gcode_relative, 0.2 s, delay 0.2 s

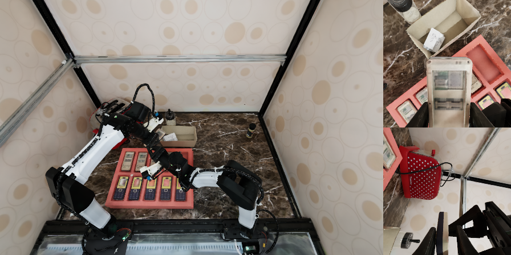R 301 131 218, 63 78 0, -16 13 98, 28. L 346 119 236, 36 -28 -89, -62 -78 0, 48. Camera -129 -55 885, 64 -1 -77, -1 -100 0

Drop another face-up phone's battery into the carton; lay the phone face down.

T1 G91 G1 X-7.6 Y-8.7 Z0.9 A0.0 B0.0 C0.0 S56.1
T2 G91 G1 X0.5 Y-0.4 Z0.1 A-0.1 B-0.2 C0.0 S36.9
